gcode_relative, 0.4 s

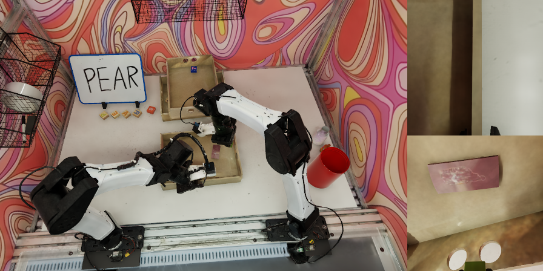R 295 -98 92, -7 -22 -97, 94 -34 1, 13. L 167 14 34, 2 -57 -82, -100 -5 1, 14. Camera -136 -4 870, 51 -1 -86, -5 -100 -2

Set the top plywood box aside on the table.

T1 G91 G1 X0.2 Y-0.1 Z-0.4 A0.1 B0.0 C0.0 S0.0
T2 G91 G1 X0.0 Y0.0 Z0.0 A0.0 B0.0 C0.0 S15.1
